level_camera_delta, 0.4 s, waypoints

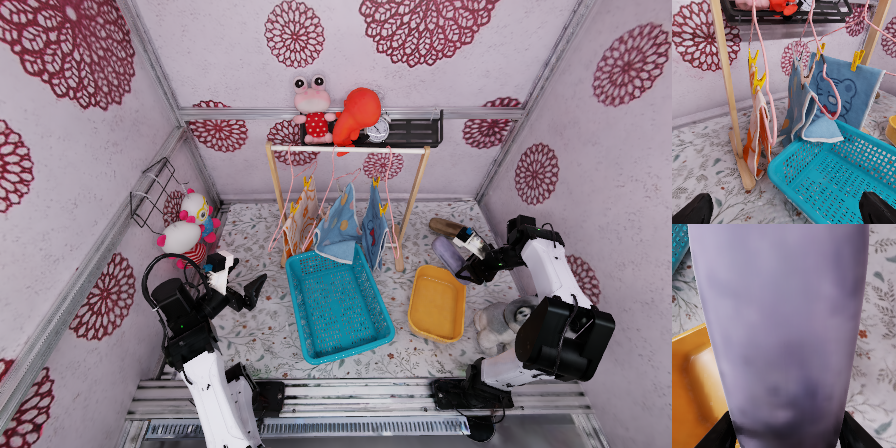R 382 721 432, -42 87 27, 68 11 72, 62. L -223 611 362, 51 18 84, 86 -4 -51, 93. Camera 896, 0 76 64, 100 0 0

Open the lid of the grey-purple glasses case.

R415437452534472538495 L583435476512554494500
